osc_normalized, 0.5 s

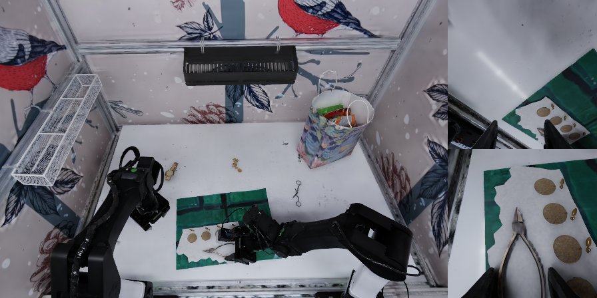R 164 50 21, 4 71 -70, 100 -6 -1, 58. L 225 281 115, -1 -1 -100, 77 -64 0, 49. Camera -123 64 886, 64 0 -77, -2 -100 -1

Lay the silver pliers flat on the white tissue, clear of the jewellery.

[0.006, -0.004, 0.158, -0.004, -0.003, -0.004, -0.26, 0.000, 0.000, 0.000, 0.000, 0.000, 0.000, -0.08]
